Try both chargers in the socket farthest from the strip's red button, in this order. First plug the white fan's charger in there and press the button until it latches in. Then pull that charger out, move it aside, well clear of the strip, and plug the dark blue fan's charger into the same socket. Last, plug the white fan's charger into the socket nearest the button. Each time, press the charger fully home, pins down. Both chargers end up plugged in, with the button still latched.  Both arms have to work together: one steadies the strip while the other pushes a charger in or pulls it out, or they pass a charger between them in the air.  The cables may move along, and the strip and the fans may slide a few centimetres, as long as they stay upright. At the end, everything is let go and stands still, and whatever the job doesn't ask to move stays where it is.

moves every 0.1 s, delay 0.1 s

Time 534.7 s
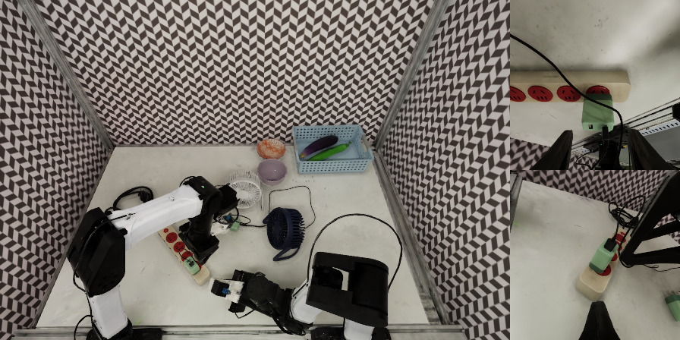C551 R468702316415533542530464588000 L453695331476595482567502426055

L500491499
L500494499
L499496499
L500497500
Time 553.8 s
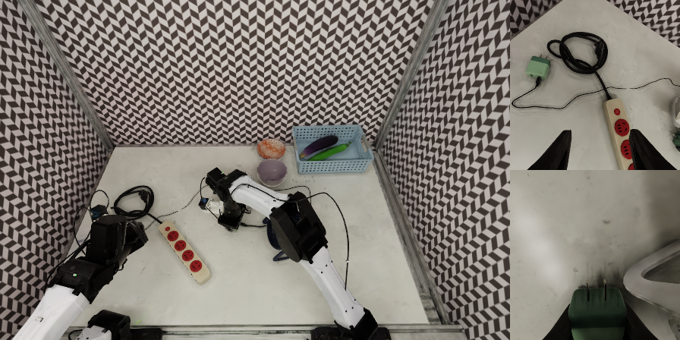C551 R476718367492600501532501595040 L410680343486566574586471542057

R491455490492513505490 L533494480496500489500
R493465486490515505490 L532494481497499489500
R496475482487515504490 L532496481497499489500
R496482482486516504490 L531497482498499489494
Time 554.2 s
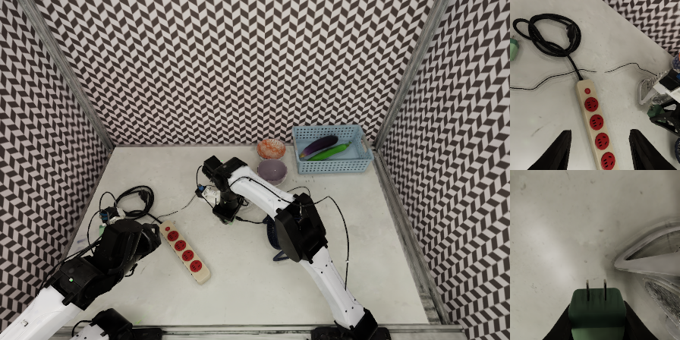C551 R473706367486599499543507590040 L424675338501566575584459535057

R493484484487516504490 L532499484498499489494
R491487485487516505490 L532500486498499490500
R491490485487516505490 L533500487499499490500
R490491486487516505490 L534498488500499490500
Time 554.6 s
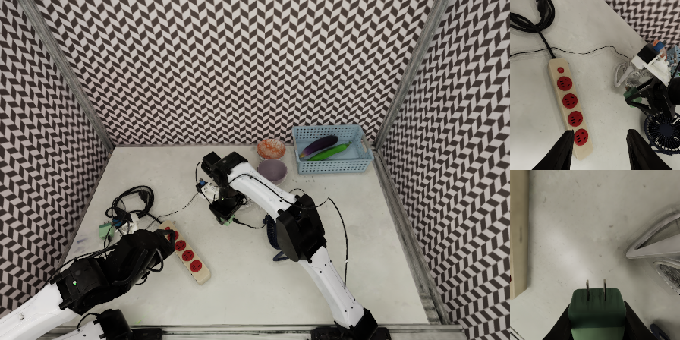C551 R472701363482598491555517582040 L438673333515565575580447530052

R489491487487516505490 L535497489501499489500
R486490487487518506490 L522496495501497492500
R486489485485520507490 L508497500501496495500
R485488484484522508490 L498499503500495498500
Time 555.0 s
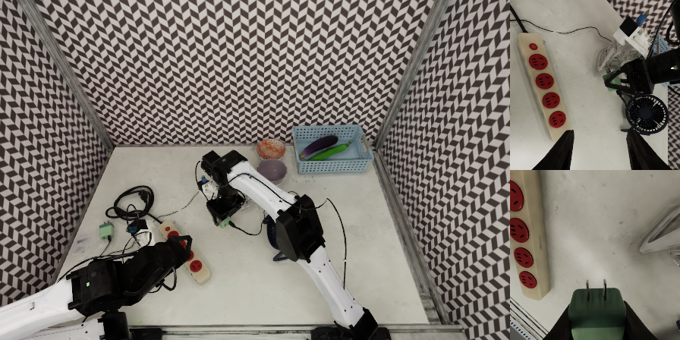C551 R469699360477596484566527570040 L449672329524563574575439527052

R484487484484523508490 L497501502500497500500
R483485484484524508490 L496502502500497502500
R482479486485524510490 L496502501500498502500
R480472488487524511490 L497502501
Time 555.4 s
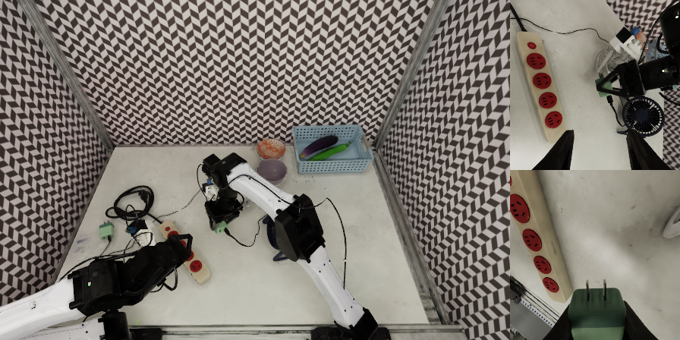C551 R466701356470592475579538549040 L449671329524562575573438528052

R480467488488524512490 L497502500
R478462490489524513490 L498502500
R479462490489524514490 L498502499
R478463491489524514490 L498502499
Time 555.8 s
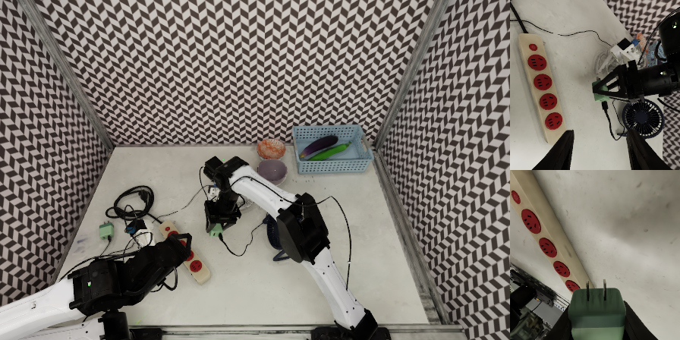C551 R463699352460587471586547523040 L449671330523561576572437529052

R477465490489524513490 L499501499
R476465491489524513490
R475465490489523514490
R475464489490521514490
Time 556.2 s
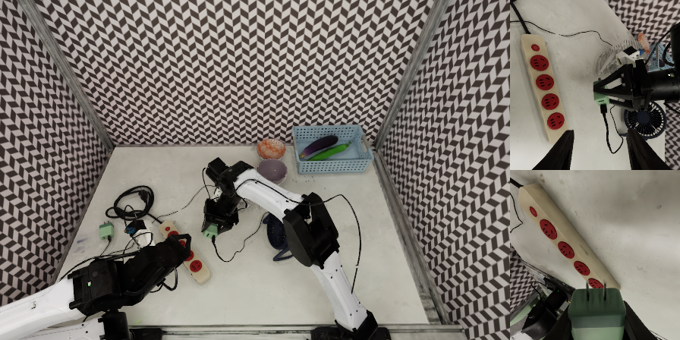C551 R460696349449581472585552495040 L448672329522562575573438529052

R476465491492519514490
R478465494494516513490
R482468497497511511490
R483469497497509511490
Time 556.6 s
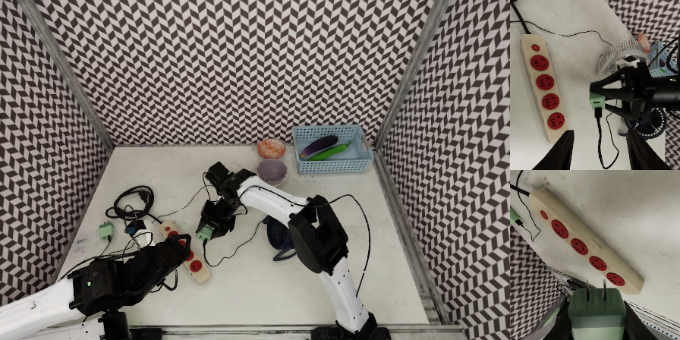C551 R456694346440576475580554473040 L448672329522562575573438529052

R485470495497509511490
R486471492496510510490
R485469492497510511490
R486468495499507511490
